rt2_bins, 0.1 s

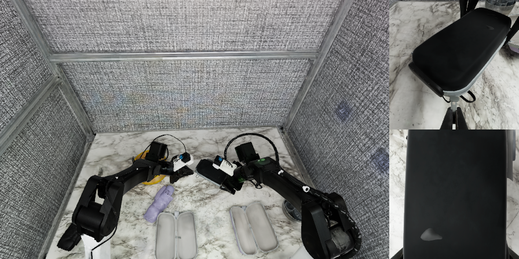R 357 -144 101, 29 42 -86, 84 -54 2, 81. L 400 9 103, 8 -88 -47, -100 -8 -3, 4. Camera -64 19 864, 69 -4 -72, -5 -100 1

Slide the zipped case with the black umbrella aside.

0 128 127 128 129 128 141 143 126 128 128 128 129 122 255
